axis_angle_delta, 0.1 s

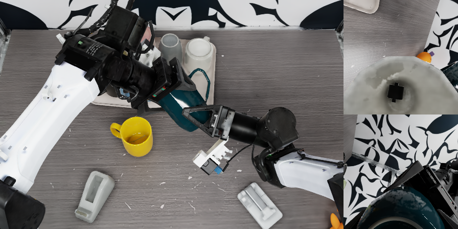R 315 -22 242, 26 96 12, -50 3 87, 79. L 342 1 263, 4 -70 -71, 19 -69 69, 83. Camera 1 19 860, 45 -1 -89, -1 -100 0

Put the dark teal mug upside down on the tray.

right position: 0.2 0.2 0.2; rotation: 0.07 -0.96 -0.25 0.3; gripper: 6.3
left position: -0.2 -0.3 0.0; rotation: -0.26 0.80 -0.54 0.8; gripper: 9.4
